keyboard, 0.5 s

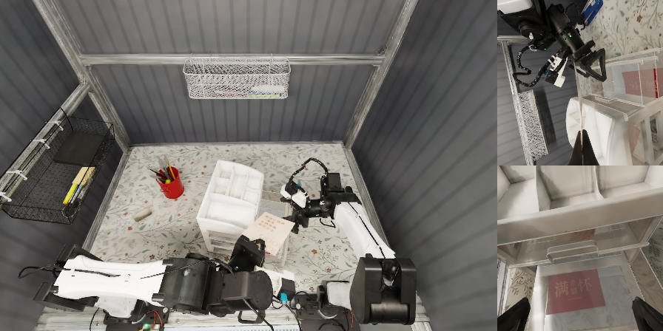R 106 709 380, -85 49 19, 30 15 94, 96. L 26 562 212, 47 48 74, -27 88 -39, 0. Camera 886, -1 77 63, 100 1 0

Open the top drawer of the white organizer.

R> a9 f7 s1 i4 q3 l1 L> x1
